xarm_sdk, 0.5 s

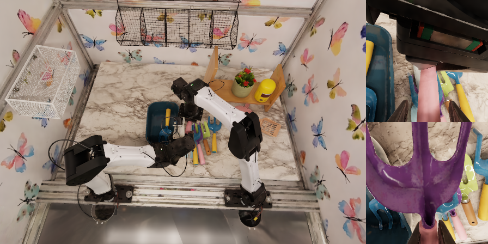R 317 -41 122, 6 -2 -100, -20 -98 0, 20. L 249 -28 123, 81 -32 -49, -18 -94 31, 50. Camera -126 -6 914, 48 0 -88, 3 -100 2
right.set_servo_cartesian([316.7, -40.7, 122.0, 179.8, -3.4, -11.6])
right.set_gripper_position(182)
left.set_servo_cartesian([249.4, -28.4, 123.1, 148.3, -54.5, 16.0])
left.set_gripper_position(459)

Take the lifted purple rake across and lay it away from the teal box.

right.set_servo_cartesian([316.6, -41.1, 122.0, 179.8, -3.4, -11.6])
right.set_gripper_position(124)
left.set_servo_cartesian([253.3, -32.2, 118.8, 149.5, -54.1, 14.1])
left.set_gripper_position(225)
